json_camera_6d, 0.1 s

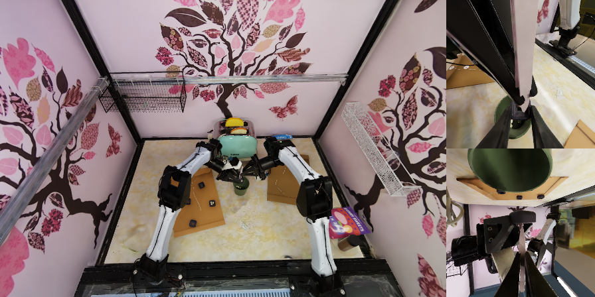R 90 110 853, -91 40 12, 23 74 -64, 9. L 70 142 896, 84 54 10, -38 69 -61, 30. Camera 907, 0 -65 -76
{"right": {"position": [0.090, 0.110, 0.853], "rotation": [0.344, 0.549, 0.762, 0.233, 0.736, -0.635], "gripper": 0.009}, "left": {"position": [0.070, 0.142, 0.896], "rotation": [0.397, -0.474, -0.786, -0.381, 0.694, -0.611], "gripper": 0.030}}

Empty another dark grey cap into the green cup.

{"right": {"position": [0.091, 0.113, 0.862], "rotation": [0.370, 0.513, 0.774, 0.234, 0.755, -0.613], "gripper": 0.000}, "left": {"position": [0.070, 0.142, 0.896], "rotation": [0.396, -0.473, -0.787, -0.381, 0.695, -0.609], "gripper": 0.019}}
